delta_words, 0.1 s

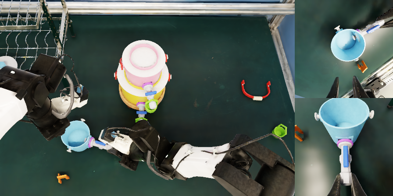R -65 831 225, -75 62 21, 29 2 96, 18. L -205 718 246, 7 100 -1, 67 -6 -74, 23. Camera 866, 4 90 43, 100 -5 0

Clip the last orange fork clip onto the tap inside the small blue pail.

R right 0 close 13 L left 11 up 6 near 48 cw 6 tipleft 3 open 1
